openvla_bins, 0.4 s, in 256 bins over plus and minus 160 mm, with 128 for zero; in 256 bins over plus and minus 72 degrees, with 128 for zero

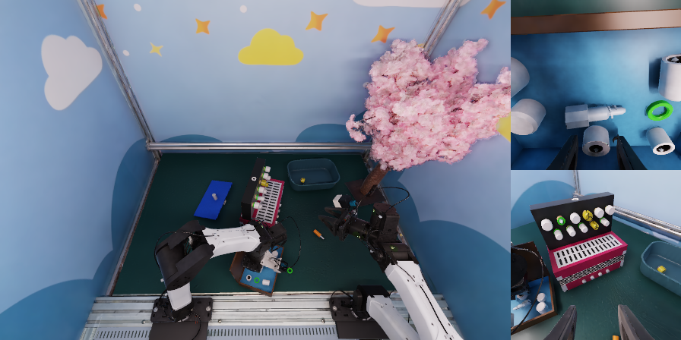R 241 152 769, -70 -26 67, 68 -54 50, 40. L -4 354 853, -7 63 77, -34 71 -62, 38. Camera 903, 1 -65 -76

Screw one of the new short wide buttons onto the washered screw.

126 129 126 129 127 128 109 128 128 128 128 128 128 0
